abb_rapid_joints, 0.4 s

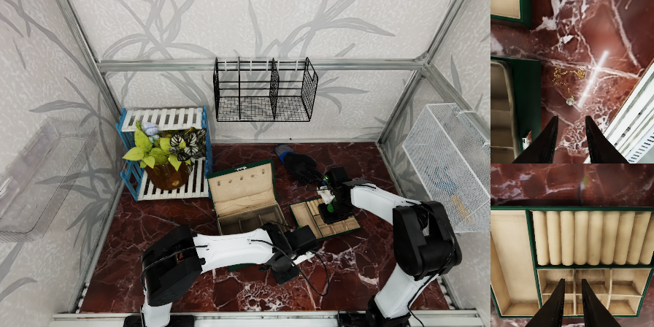R joints 12 101 61 -39 1 -4, 336 -240 30, 18 3 -98, 26 -97 2, 24. L joints -68 108 77 -48 1 -2, 145 -56 59, 6 -18 -98, -92 -39 1, 38. Camera -123 56 885, 64 0 -77, -1 -100 -1
T_ROB_R: MoveAbsJ [11.6,101.3,60.9,-39.5,0.5,-4.2], vmax, fine, tool0;
T_ROB_R: g_MoveTo 24.4;
T_ROB_L: MoveAbsJ [-68.0,107.9,76.6,-47.8,0.6,-1.6], vmax, fine, tool0;
T_ROB_L: g_MoveTo 38.2;

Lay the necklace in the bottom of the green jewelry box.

T_ROB_R: MoveAbsJ [11.6,101.9,59.9,-39.0,-0.7,-5.0], vmax, fine, tool0;
T_ROB_R: g_MoveTo 25.5;
T_ROB_L: MoveAbsJ [-67.8,108.4,76.5,-47.0,0.1,-0.4], vmax, fine, tool0;
T_ROB_L: g_MoveTo 39.1;
